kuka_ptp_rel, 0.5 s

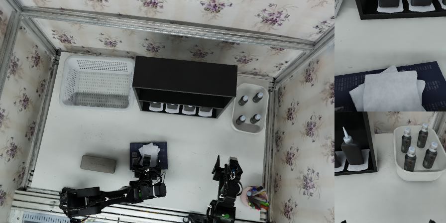R joints -2 44 30 -12 0 0, 295 -307 195, 91 -1 -42, -1 -100 0, 71. L joints -72 102 48 -10 -59 -61, 244 32 61, 88 7 -47, 8 -100 -1, 81. Camera 157 -62 1481, 22 4 -97, 20 -98 1

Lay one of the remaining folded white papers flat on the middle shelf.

R: GRIP(70.7)
L: PTP_REL {A1 -1.65, A2 1.20, A3 0.51, A4 -2.86, A5 0.26, A6 -3.77}
L: GRIP(81.8)
